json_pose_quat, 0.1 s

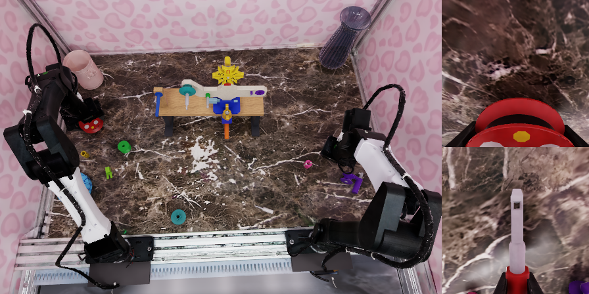R 265 -385 40, 17 -10 -98, -50 -86 0, 18. L 429 440 26, -1 -1 -100, 47 -88 0, 75. Camera 5 -2 879, 34 -1 -94, -4 -100 0
{"right": {"position": [0.265, -0.385, 0.040], "rotation": [0.028, 0.961, -0.259, 0.094], "gripper": 0.018}, "left": {"position": [0.429, 0.440, 0.026], "rotation": [0.002, 0.970, 0.242, -0.007], "gripper": 0.075}}

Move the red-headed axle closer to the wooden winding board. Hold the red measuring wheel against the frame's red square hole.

{"right": {"position": [0.283, -0.355, 0.074], "rotation": [0.026, 0.957, -0.271, 0.097], "gripper": 0.004}, "left": {"position": [0.414, 0.409, 0.072], "rotation": [0.042, 0.961, 0.269, 0.038], "gripper": 0.062}}
